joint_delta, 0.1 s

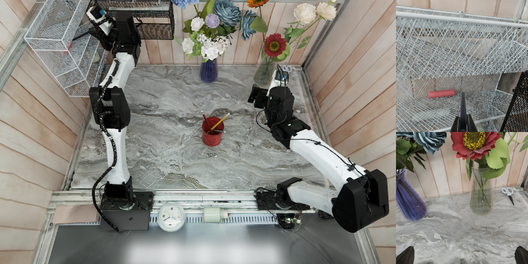R joints 22 64 41 4 26 14, 367 -236 252, 95 -8 -30, -11 -99 -10, 94. L joints -3 135 128 6 -75 -7, 584 439 340, 31 95 -1, 95 -31 10, 6. Camera -158 26 881, 48 0 -88, 0 -100 0

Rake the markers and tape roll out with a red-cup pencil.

L506503507505496486494
